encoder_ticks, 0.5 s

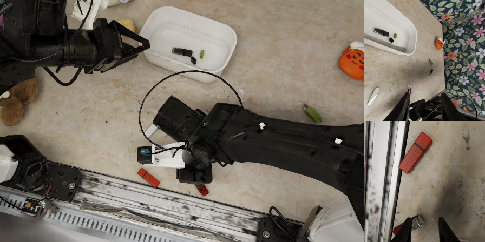R joints 69 92 52 -40 -6 -34, 95 -23 43, -5 20 -98, 97 23 0, 34. L joints -29 50 45 -24 21 -55, 239 109 250, 53 -69 -49, -4 -60 80, 41. Camera -90 -55 733, 39 9 -92, 24 -97 0
2828,3090,2643,1598,1977,1659,34,1723,2621,2557,1772,2289,1417,41

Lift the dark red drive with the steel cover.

2915,2930,2527,1576,2059,2229,34,1723,2621,2557,1772,2289,1417,42
